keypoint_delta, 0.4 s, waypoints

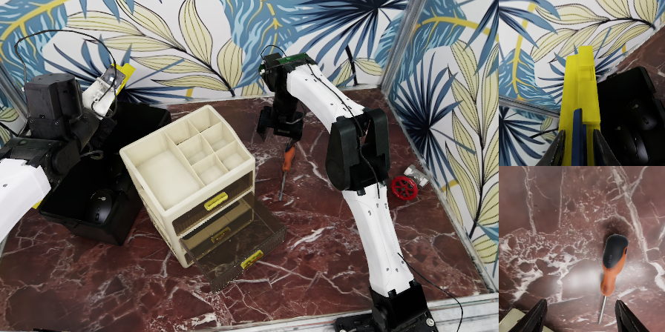R 75 690 611, -7 100 7, 98 8 -17, 66. L -312 482 523, -11 41 91, 74 64 -20, 27. Camera 774, 0 80 60, 100 0 0

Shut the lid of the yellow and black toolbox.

R500500500496500501504500499 L506474459502504499496498500
